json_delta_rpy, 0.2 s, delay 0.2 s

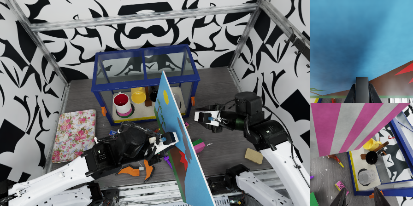R 215 -152 314, 51 71 -48, 80 -20 57, 40. L 117 -30 297, 24 -85 -47, -97 -18 -17, 14. Camera -93 30 889, 56 -4 -83, -10 -99 -3

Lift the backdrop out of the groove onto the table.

{"right": {"position": {"x": -10.7, "y": 5.3, "z": 13.5}, "rotation": {"roll": 4.6, "pitch": 7.1, "yaw": 5.8}}, "left": {"position": {"x": 0.3, "y": 0.2, "z": -0.4}, "rotation": {"roll": 0.2, "pitch": 0.0, "yaw": 0.1}, "grip": 0.00}}
